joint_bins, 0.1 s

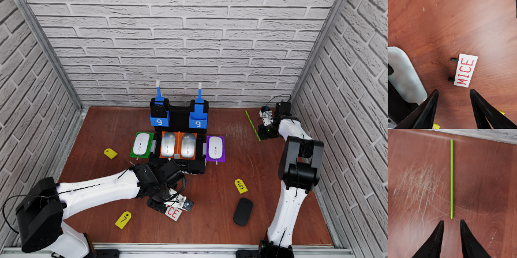R joints -12 125 97 -33 -12 -21, 527 -388 62, 49 9 -87, 18 -98 0, 29. L joints -55 91 62 -47 -4 59, 195 45 82, 18 -15 -97, -90 37 -22, 60. Camera -119 -43 881, 63 -1 -77, 0 -100 2

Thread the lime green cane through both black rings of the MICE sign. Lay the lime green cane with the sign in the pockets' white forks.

128 128 128 128 128 128 79 126 130 128 127 128 130 165
